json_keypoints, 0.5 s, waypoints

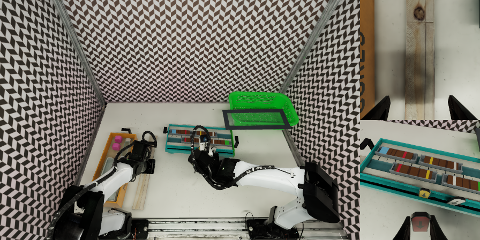R 275 -28 154, 80 8 -60, 15 -99 6, 21. L 269 246 50, 46 -3 -89, -8 -100 -1, 69. Camera -129 80 883, 63 -1 -77, -1 -100 1
{"right": {"points": [179.8, -37.9, 225.4, 272.4, -7.7, 152.3, 278.5, -48.3, 154.9]}, "left": {"points": [213.5, 249.3, 156.8, 265.2, 201.3, 50.0, 272.4, 290.2, 50.7]}}

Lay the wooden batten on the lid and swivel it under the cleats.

{"right": {"points": [213.7, 55.9, 215.8, 328.8, 60.6, 179.2, 326.5, 32.5, 179.3]}, "left": {"points": [213.4, 248.7, 157.4, 265.2, 199.4, 51.2, 273.1, 288.4, 51.4]}}
